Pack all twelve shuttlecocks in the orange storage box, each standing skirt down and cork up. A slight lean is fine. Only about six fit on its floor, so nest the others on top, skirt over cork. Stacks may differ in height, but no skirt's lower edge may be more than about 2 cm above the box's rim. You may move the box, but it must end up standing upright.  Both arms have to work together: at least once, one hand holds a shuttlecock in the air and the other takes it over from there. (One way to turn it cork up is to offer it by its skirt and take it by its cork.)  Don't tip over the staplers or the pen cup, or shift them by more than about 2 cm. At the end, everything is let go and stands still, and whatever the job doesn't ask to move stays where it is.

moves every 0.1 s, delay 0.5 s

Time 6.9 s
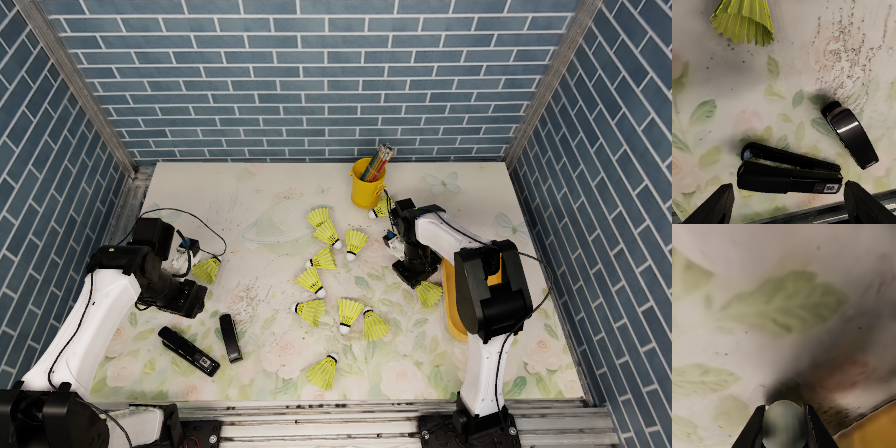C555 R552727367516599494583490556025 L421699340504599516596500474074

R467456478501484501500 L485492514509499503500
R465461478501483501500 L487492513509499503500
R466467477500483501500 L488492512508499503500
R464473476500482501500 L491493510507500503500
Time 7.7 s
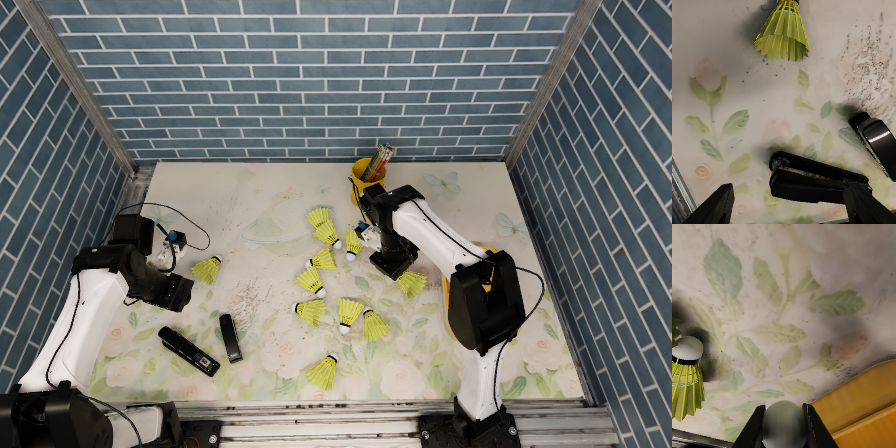C555 R536708362517598496570491570025 L414697344501597523596506473074

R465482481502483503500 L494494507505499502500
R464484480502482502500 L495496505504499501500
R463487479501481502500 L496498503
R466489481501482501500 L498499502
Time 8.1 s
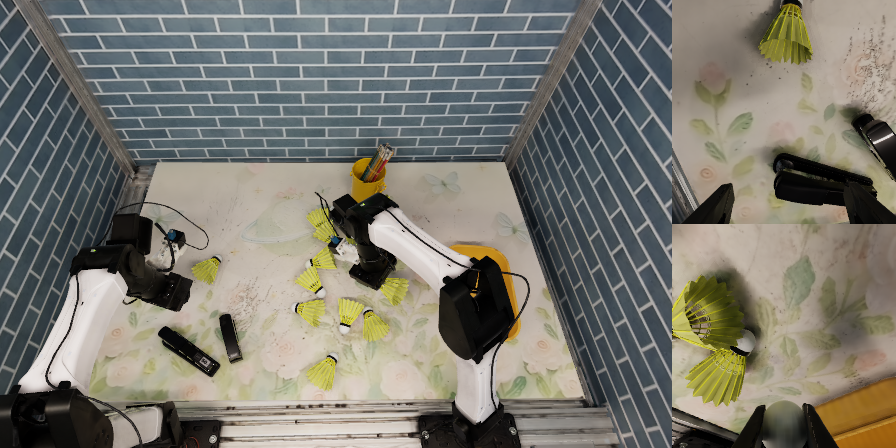C555 R525706355518598498555492583025 L413697345500597525596507472074

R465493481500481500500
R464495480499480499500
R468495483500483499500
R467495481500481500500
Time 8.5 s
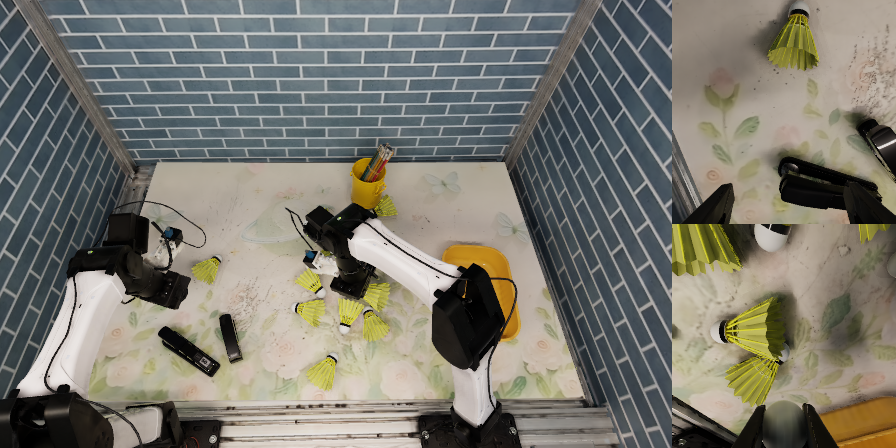C555 R513703349516599502539491592025 L412696346499596528596509473074

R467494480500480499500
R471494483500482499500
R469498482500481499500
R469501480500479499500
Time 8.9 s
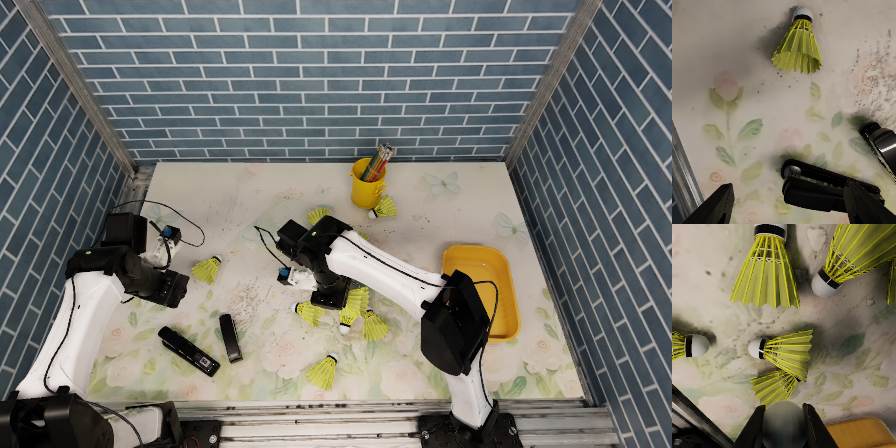C555 R501702343514599506521491597025 L411695347499596530596509474074

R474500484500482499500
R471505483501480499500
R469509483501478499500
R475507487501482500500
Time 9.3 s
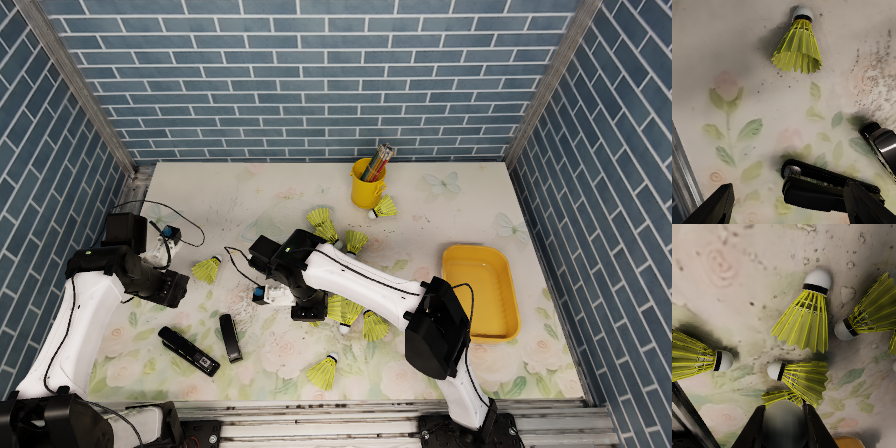C555 R490703338512599508502492600025 L411695347499596530596509474074

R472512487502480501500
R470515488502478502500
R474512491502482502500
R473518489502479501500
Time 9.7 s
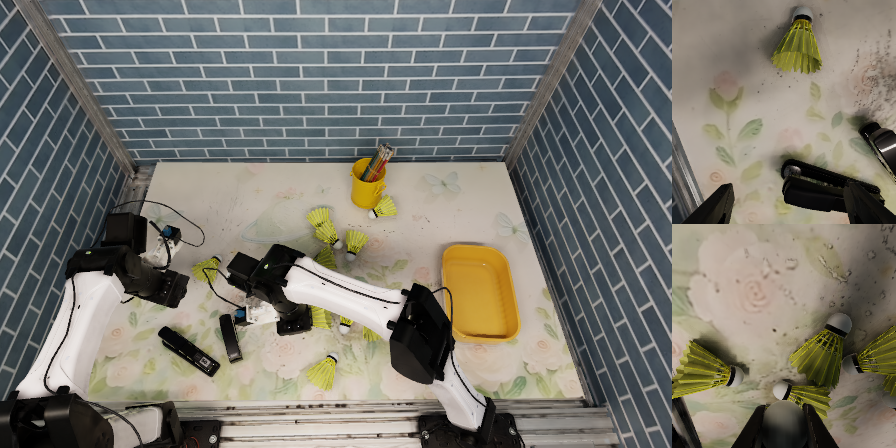C555 R482705333511599509483493598025 L411695347499596530596509474074

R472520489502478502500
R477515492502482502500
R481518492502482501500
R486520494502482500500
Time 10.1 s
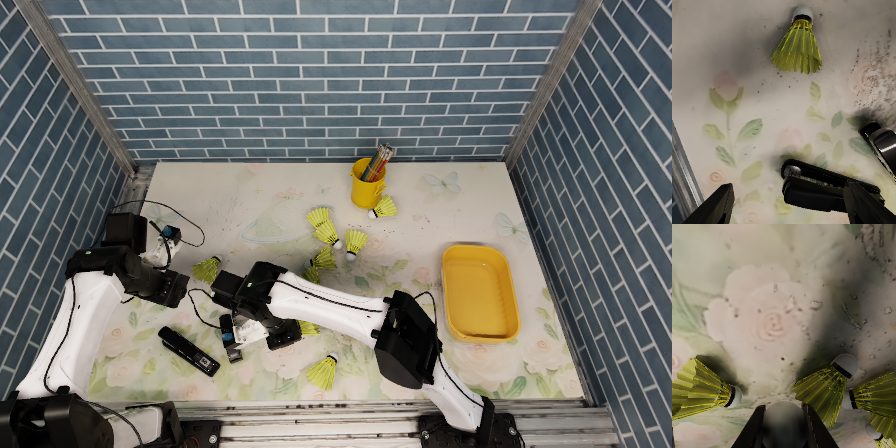C555 R475711328510599511464493593025 L411695347499596530596509474074

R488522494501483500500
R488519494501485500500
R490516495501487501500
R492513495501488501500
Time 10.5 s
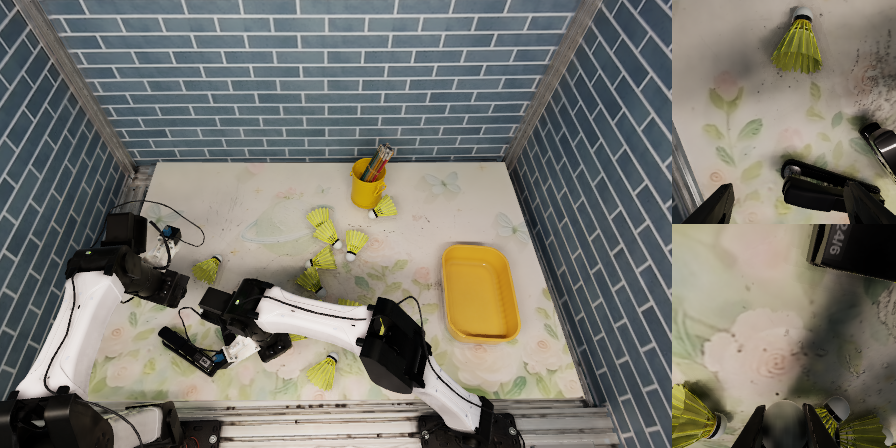C555 R468717325507599513448493585025 L411695347499596530596509474074

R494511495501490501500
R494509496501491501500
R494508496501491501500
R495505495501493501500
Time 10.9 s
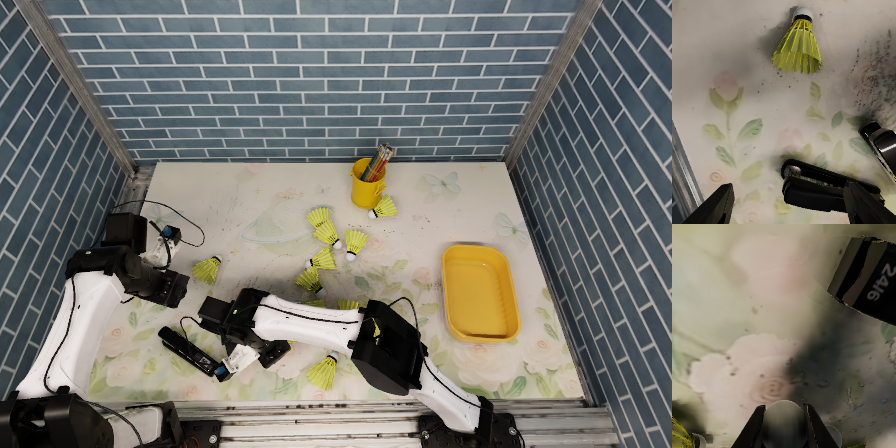C555 R466723325505599514436493577025 L411695347499596530596509474074

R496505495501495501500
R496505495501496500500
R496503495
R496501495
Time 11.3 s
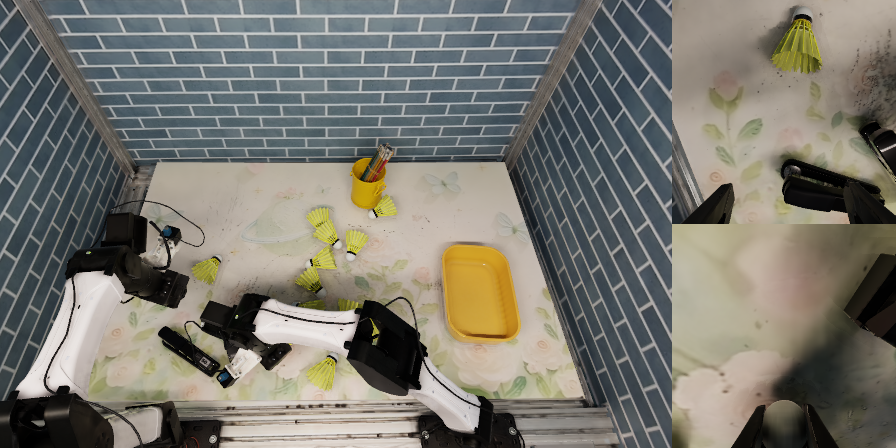C555 R466727325504599514430492571025 L411695347499596529596509474074

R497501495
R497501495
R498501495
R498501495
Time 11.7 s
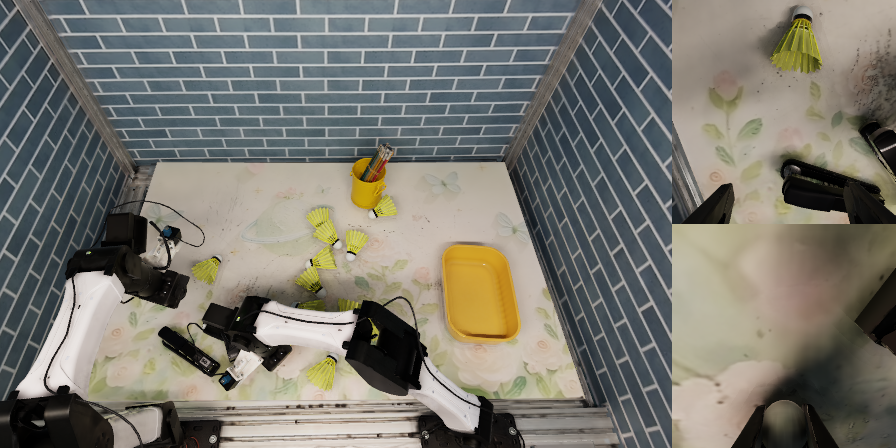C555 R465729325503599515428492569025 L411695347499596529596509474074

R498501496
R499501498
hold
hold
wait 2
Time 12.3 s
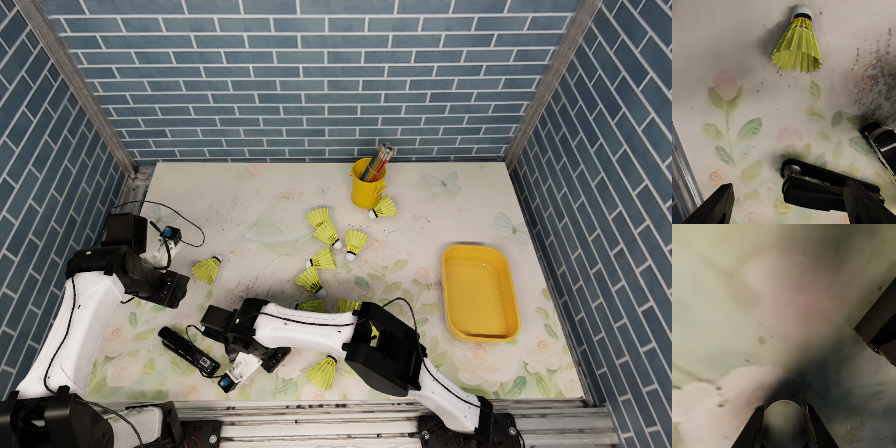C555 R465729324503599515427492567025 L411695347499596529596509473074

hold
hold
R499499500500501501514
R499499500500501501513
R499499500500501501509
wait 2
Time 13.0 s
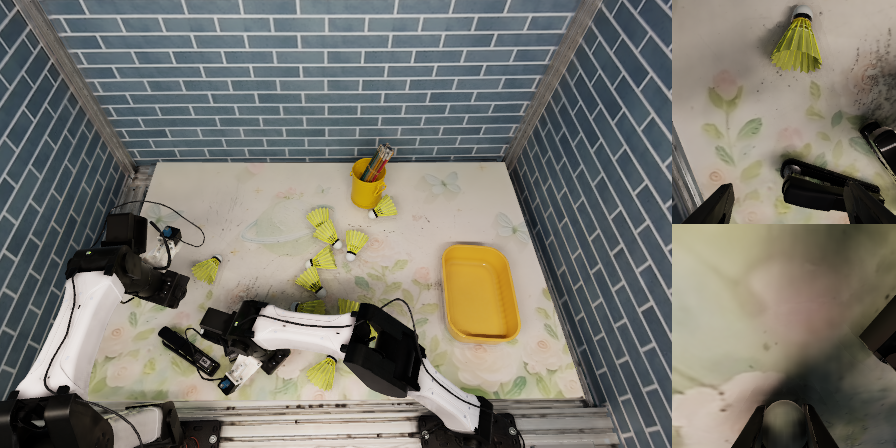C555 R465729323503599516426492567025 L411695347499596529596509473074

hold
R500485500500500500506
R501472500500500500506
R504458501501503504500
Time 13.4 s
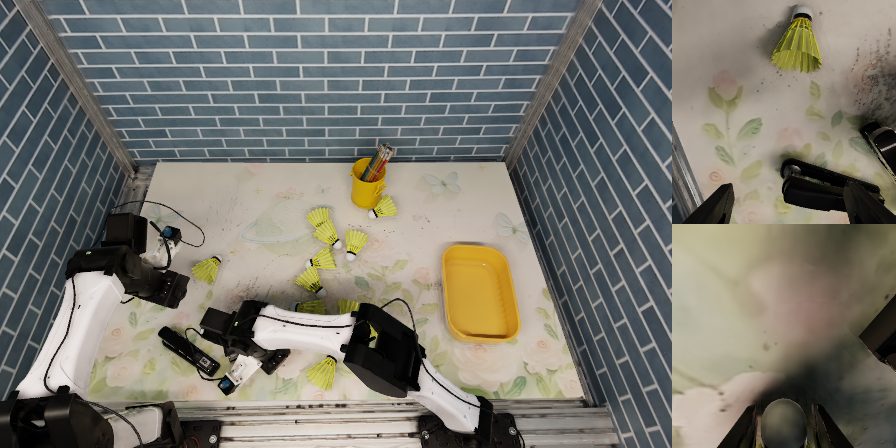C555 R465729323503599516426492567037 L411695347499596529596509474074

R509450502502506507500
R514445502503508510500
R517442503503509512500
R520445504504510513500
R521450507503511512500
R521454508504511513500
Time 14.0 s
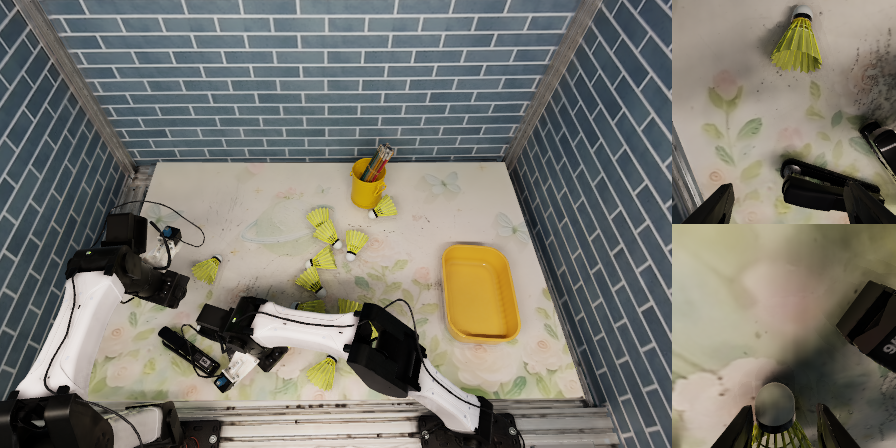C555 R464724324501599516427490567042 L411695347499596529596509474074

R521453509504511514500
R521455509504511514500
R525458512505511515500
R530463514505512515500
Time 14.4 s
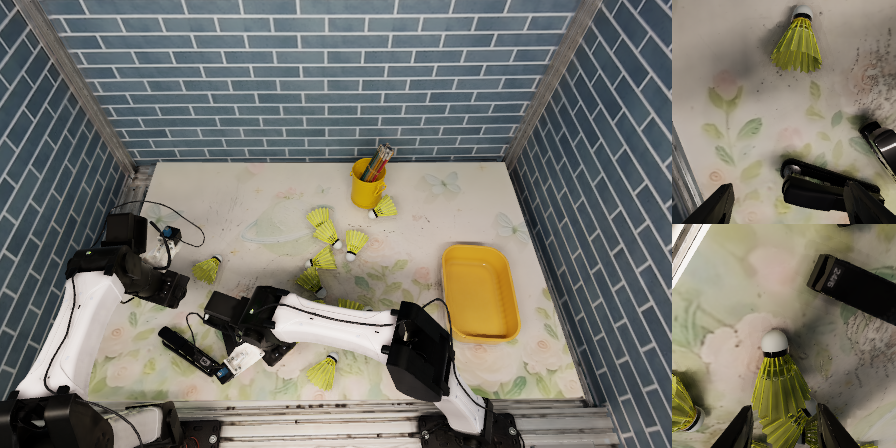C555 R468708324491598519433480572042 L411695347499596529596509474074

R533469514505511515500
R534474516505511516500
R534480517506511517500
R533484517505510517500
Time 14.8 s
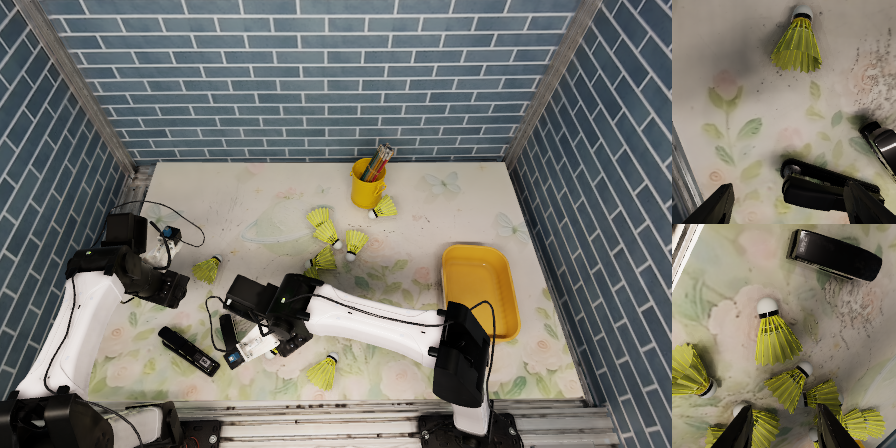C555 R474696326482596524443471577042 L411695347499596529596509474074

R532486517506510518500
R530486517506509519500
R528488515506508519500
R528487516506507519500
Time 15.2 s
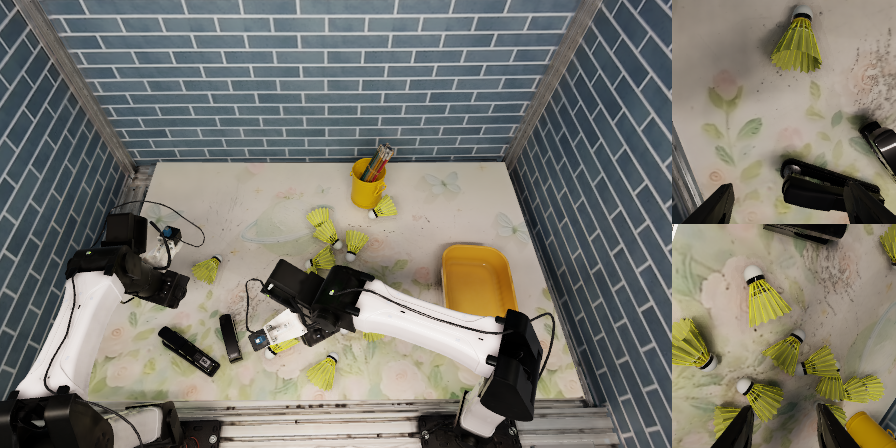C555 R487688330475592530456462581042 L411695347499596529596509474074

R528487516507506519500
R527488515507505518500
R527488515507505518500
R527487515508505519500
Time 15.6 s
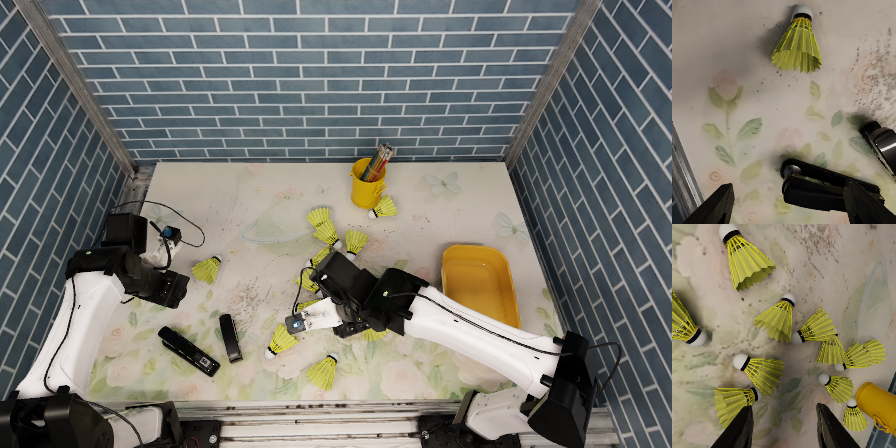C555 R501687335469587537472454584042 L411695347499596529596509474074

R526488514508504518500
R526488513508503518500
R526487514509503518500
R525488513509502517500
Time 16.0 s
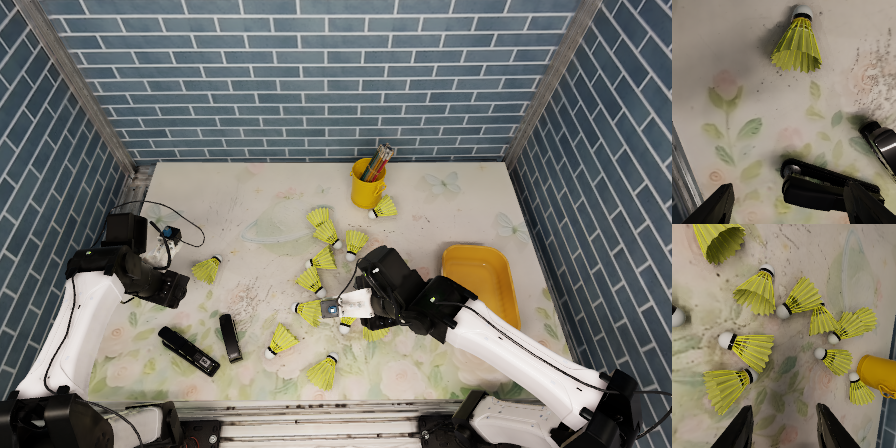C555 R515687340462581545489448585042 L411695347499596529596509474074

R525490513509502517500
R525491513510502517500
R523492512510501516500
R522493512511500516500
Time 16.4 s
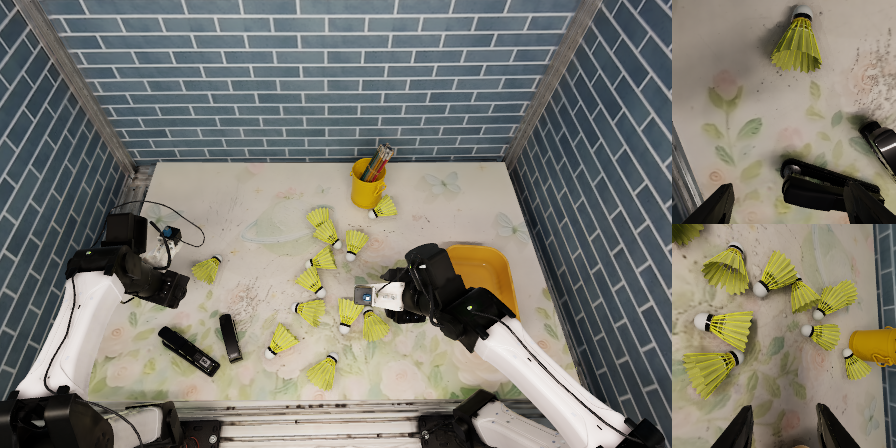C555 R528687345457574552507445583042 L411695347499596529596509474074

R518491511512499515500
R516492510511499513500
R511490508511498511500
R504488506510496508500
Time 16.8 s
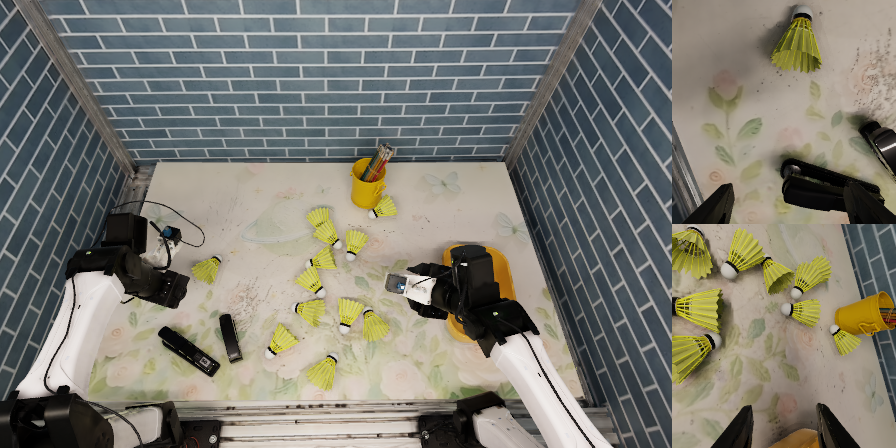C555 R541688349454566560525444579042 L411695347499596529596509474074

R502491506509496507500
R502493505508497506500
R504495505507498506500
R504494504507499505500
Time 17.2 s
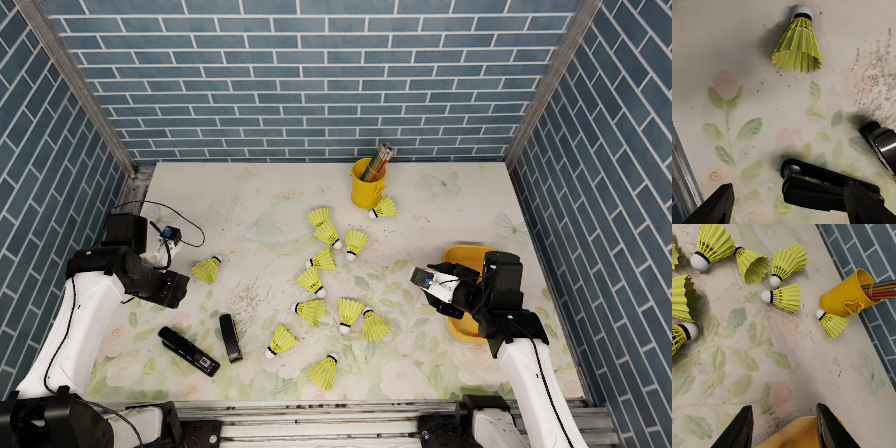C555 R551690353452557566538446575042 L411695347499596529596509474074

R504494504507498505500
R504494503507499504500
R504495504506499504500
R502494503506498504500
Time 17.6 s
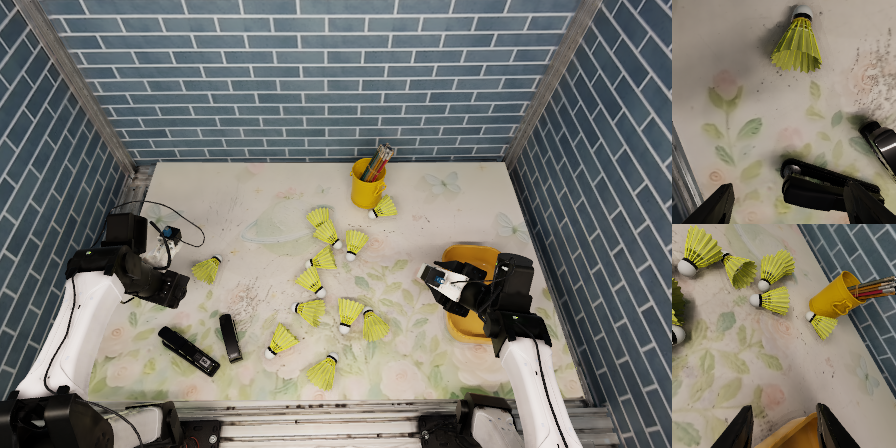C555 R553690355449552569542445572042 L411695347499596529596509474074

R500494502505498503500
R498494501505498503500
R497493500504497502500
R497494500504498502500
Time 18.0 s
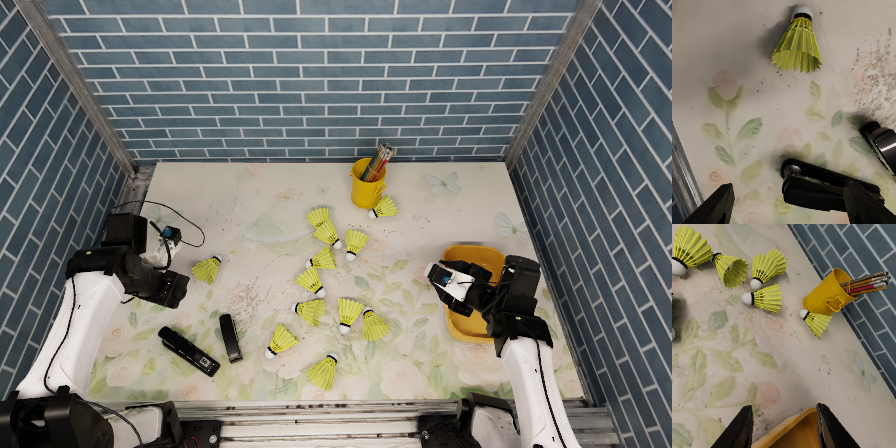C555 R556691356449549571546445570042 L411695347499596529596509474074

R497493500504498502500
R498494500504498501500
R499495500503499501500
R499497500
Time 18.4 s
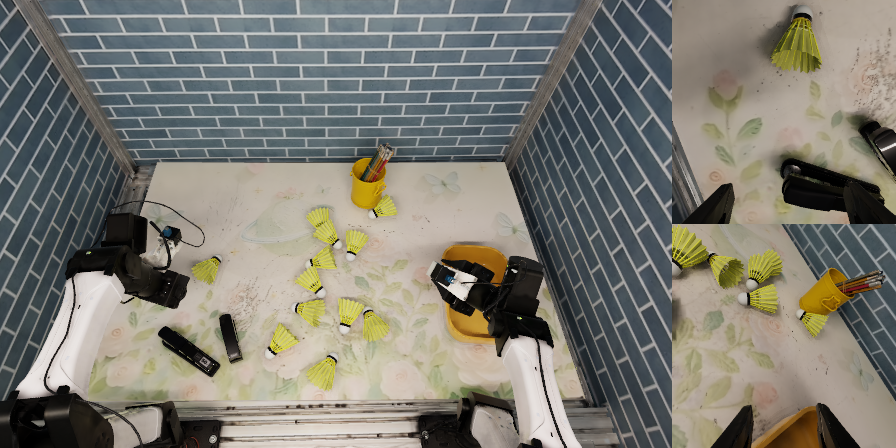C555 R557691356449547572547445569042 L411695347499596529596509474074

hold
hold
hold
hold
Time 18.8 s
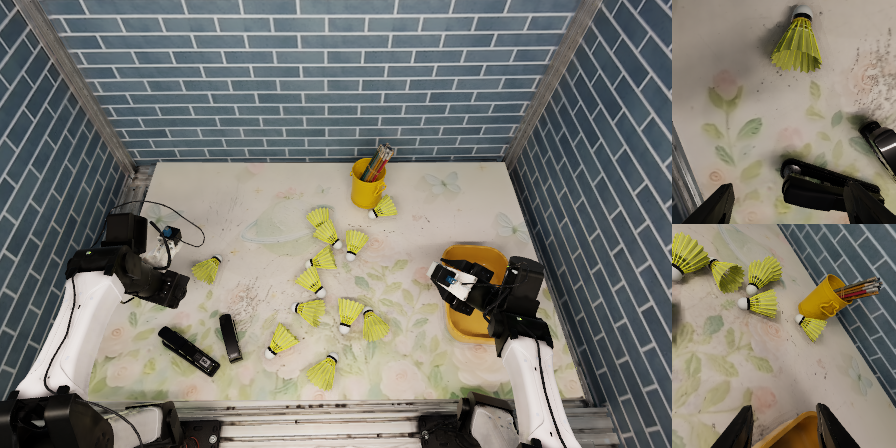C555 R557690356447545572546444569042 L411695347499596529596509474074

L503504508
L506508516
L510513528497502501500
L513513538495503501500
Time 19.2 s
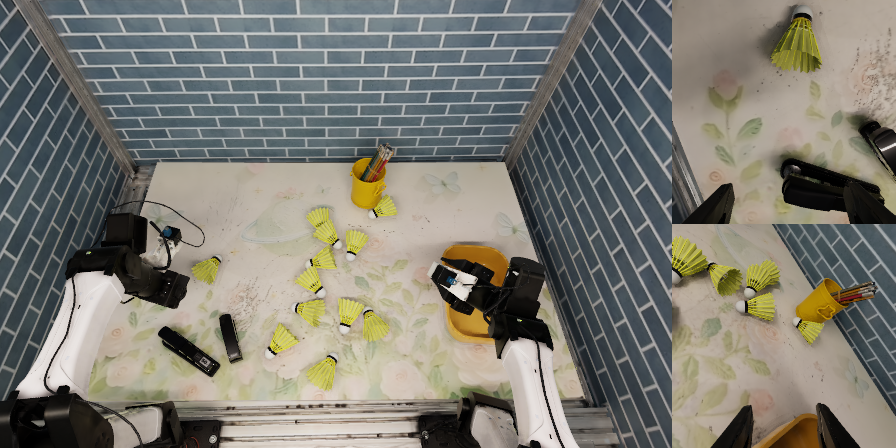C555 R556689356446543573546443568042 L411695347499596529596509474074

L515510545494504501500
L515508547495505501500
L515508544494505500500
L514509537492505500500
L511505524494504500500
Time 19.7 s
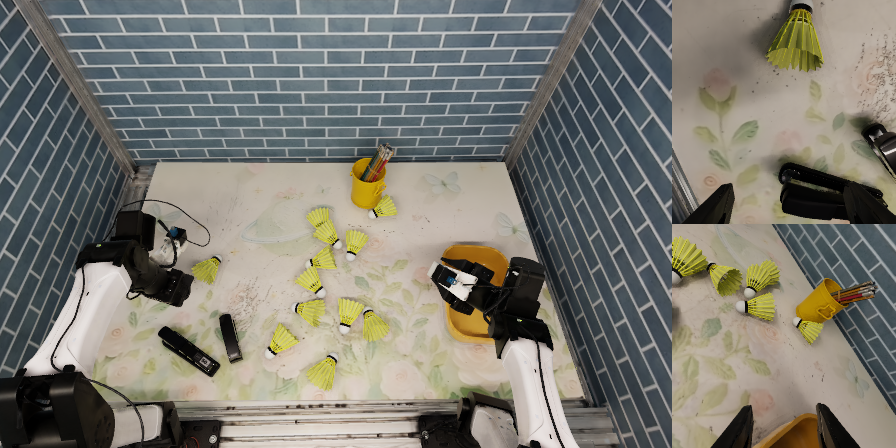C555 R556689356446543573547443568042 L412700349499597522596508472074

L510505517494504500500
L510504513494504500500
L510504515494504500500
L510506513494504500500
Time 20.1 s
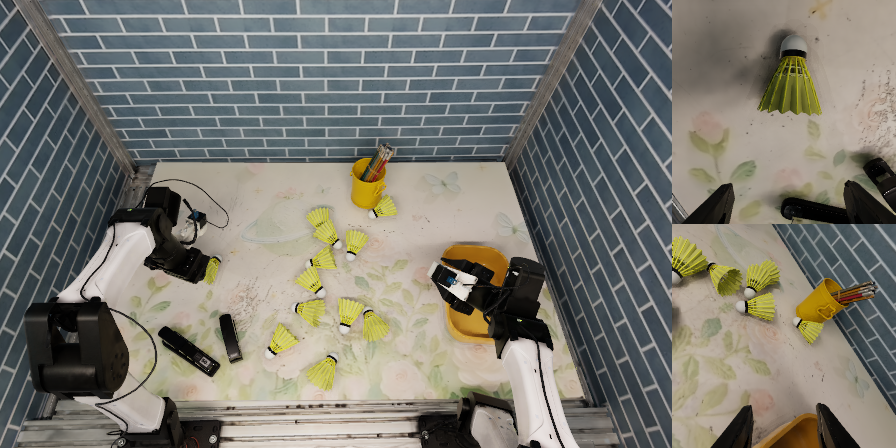C555 R556689356446543573547443568042 L416706364500599514594505467074

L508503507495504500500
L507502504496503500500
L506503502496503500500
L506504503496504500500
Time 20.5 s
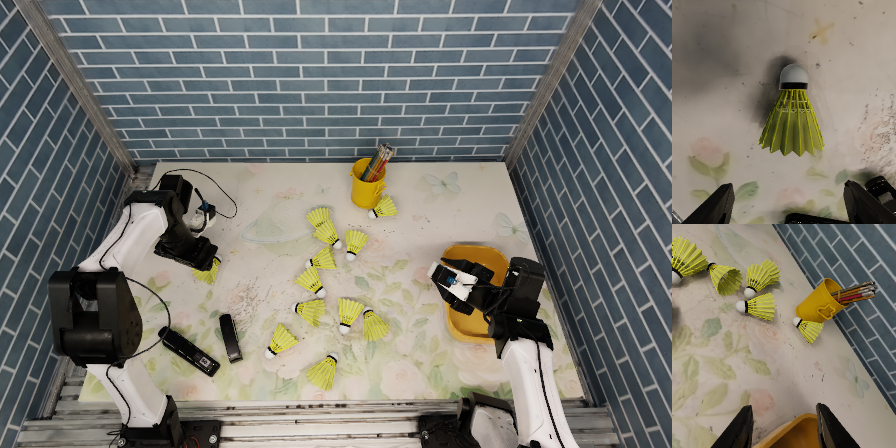C555 R556689356446543573547443568042 L418709371500600507593503464074

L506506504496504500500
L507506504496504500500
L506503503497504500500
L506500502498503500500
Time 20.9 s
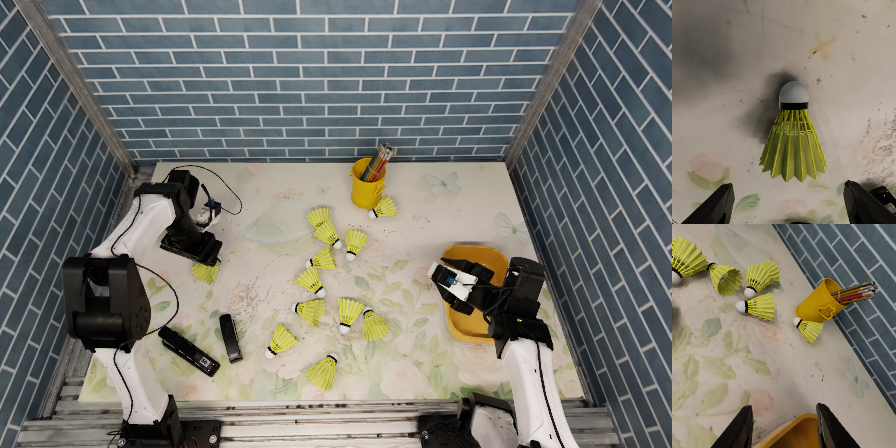C555 R556689356446543573547443568042 L419711374500600503593501463074

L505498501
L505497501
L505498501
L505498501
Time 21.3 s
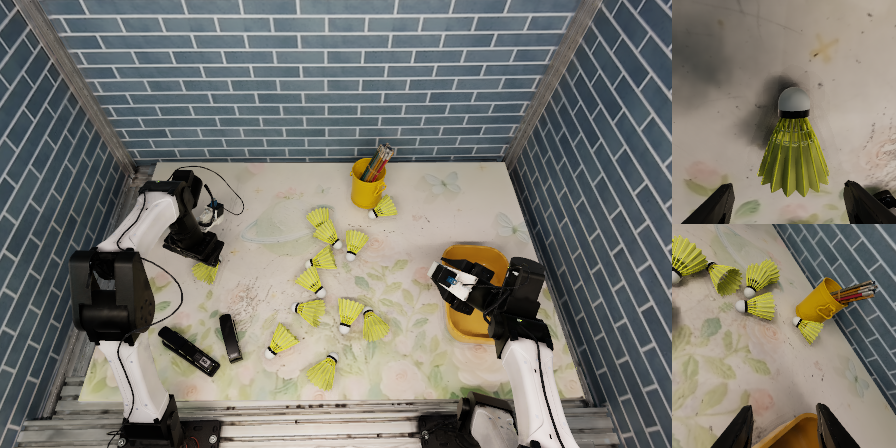C555 R557689357447543573547443568042 L419714375500600500592500462074

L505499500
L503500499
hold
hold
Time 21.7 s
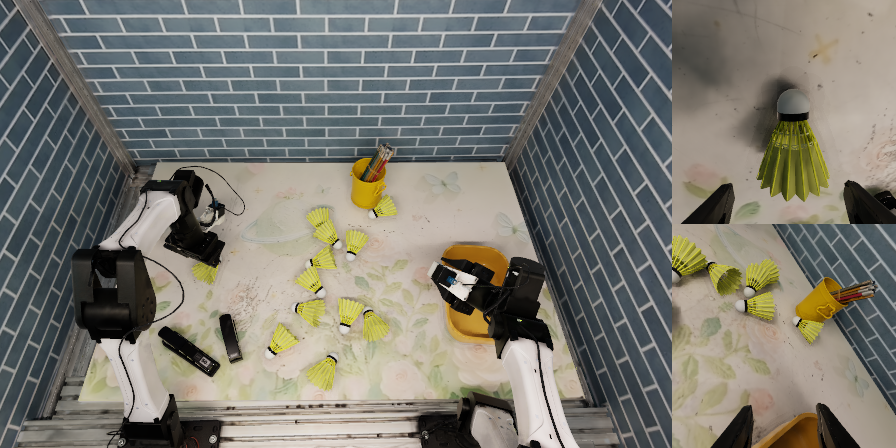C555 R557689357447543573547443568042 L420714376500600499592500461074

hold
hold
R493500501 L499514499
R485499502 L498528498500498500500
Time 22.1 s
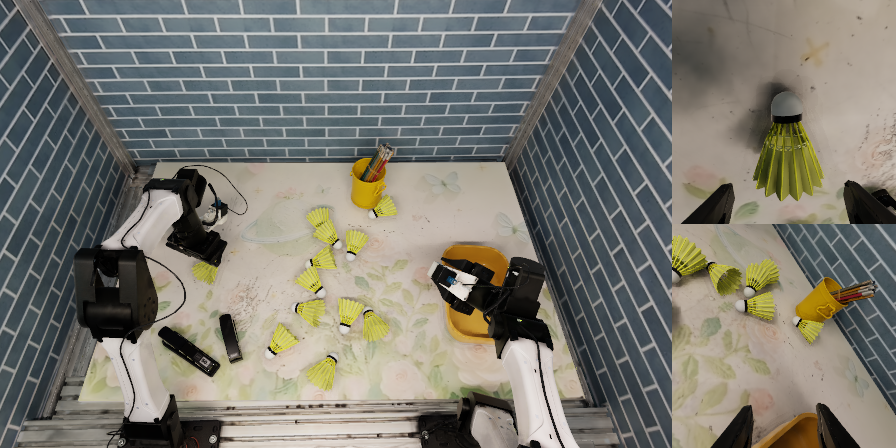C555 R557689357447543573547443568042 L421714376500600498591500459074

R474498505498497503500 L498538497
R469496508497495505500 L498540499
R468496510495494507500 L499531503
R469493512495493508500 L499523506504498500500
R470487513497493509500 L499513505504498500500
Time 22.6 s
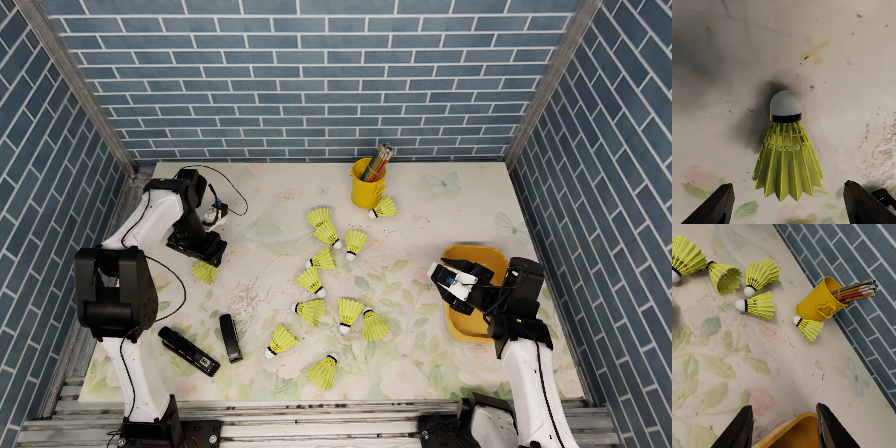C555 R556690356447544572546444568042 L421715375500600498591500459074

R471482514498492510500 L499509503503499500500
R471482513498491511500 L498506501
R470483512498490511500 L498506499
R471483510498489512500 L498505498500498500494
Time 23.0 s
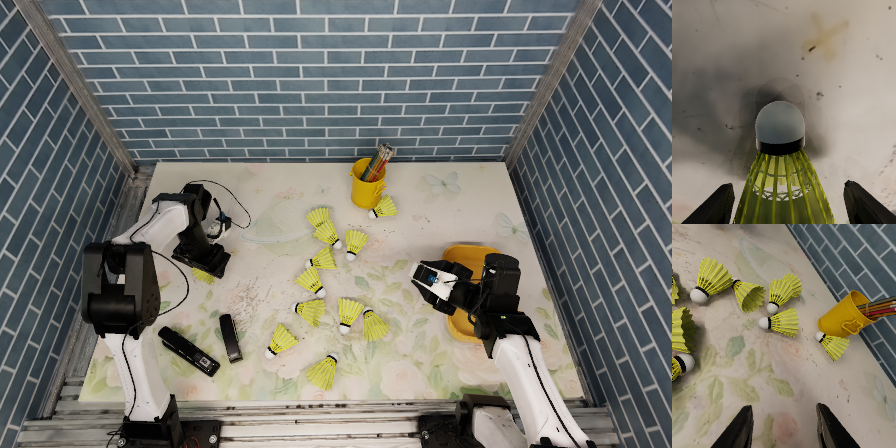C555 R545693356439547564543451576042 L421725374500600495591499459074

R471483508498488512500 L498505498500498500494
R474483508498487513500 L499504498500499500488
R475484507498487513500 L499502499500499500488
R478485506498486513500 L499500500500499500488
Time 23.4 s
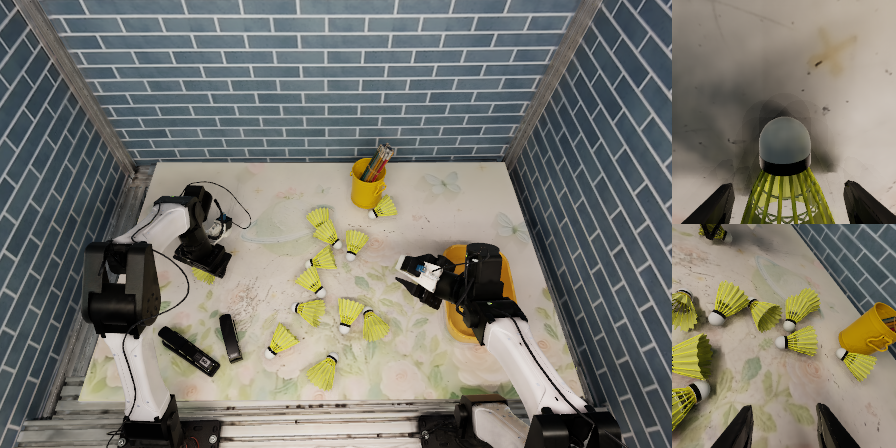C555 R536693358431547556541461583042 L421727375500600498591499459074

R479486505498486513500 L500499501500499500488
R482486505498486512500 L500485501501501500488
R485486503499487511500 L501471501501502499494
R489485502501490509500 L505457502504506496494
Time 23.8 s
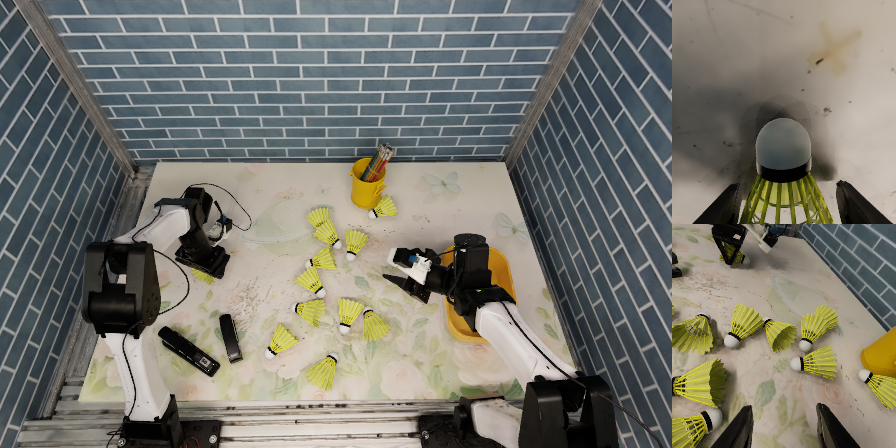C555 R529693360423543546537471588042 L421728374500600498591499459061

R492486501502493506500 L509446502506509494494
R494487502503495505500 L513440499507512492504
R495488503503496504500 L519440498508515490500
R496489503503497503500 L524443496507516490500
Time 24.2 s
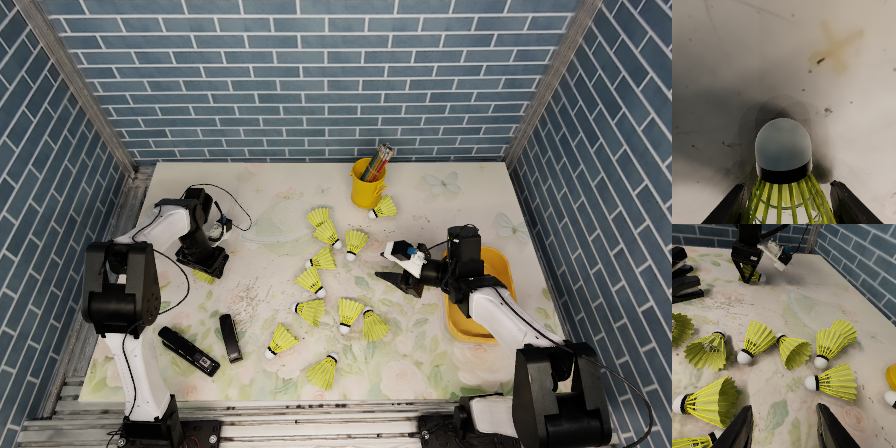C555 R525693361415538536530481593042 L421728374500600497592499460057

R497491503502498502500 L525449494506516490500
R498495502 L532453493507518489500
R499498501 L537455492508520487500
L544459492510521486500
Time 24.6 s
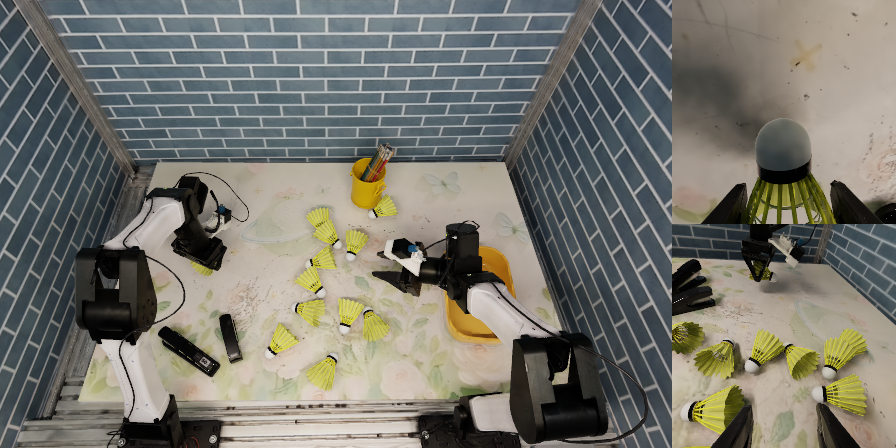C555 R523692361411534531527483595042 L423717376503600502589498454057

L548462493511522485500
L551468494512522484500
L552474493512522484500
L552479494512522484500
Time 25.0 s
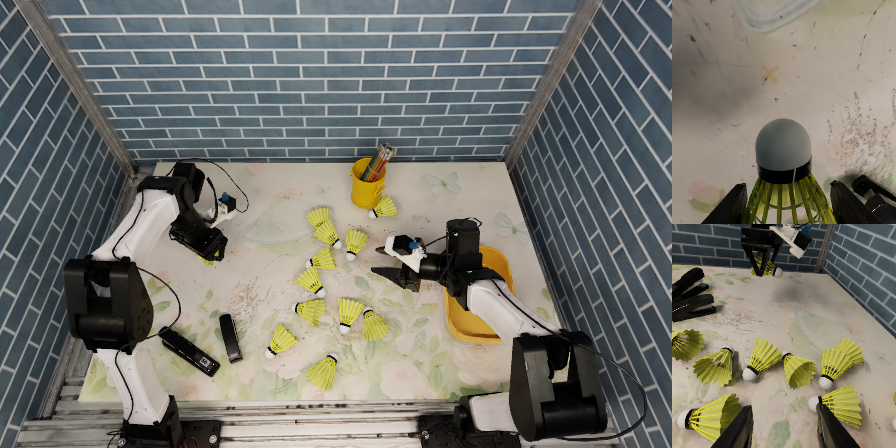C555 R523690362410532530525481595042 L429705375512599506582494442057

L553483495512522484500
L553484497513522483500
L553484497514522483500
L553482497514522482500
